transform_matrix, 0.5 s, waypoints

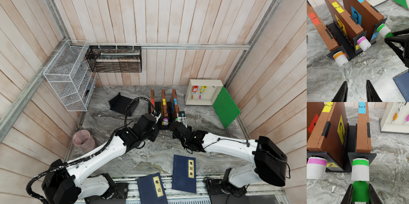R 300 -84 133, 78 0 -62, 2 -100 3, 23. L 263 63 192, 59 -41 -70, -57 -82 0, 28. Camera -106 90 878, 62 -3 -78, -4 -100 1
right matrix: 0.624 0.021 0.781 0.300 0.036 -0.999 -0.001 -0.084 0.781 0.029 -0.624 0.133; gripper: 0.023
left matrix: 0.574 -0.572 0.586 0.263 -0.400 -0.820 -0.409 0.063 0.714 0.000 -0.700 0.192; gripper: 0.028

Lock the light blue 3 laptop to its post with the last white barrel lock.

right matrix: 0.630 0.051 0.775 0.306 0.049 -0.998 0.026 -0.084 0.775 0.022 -0.632 0.133; gripper: 0.000
left matrix: 0.574 -0.569 0.589 0.262 -0.403 -0.823 -0.401 0.063 0.713 -0.007 -0.701 0.192
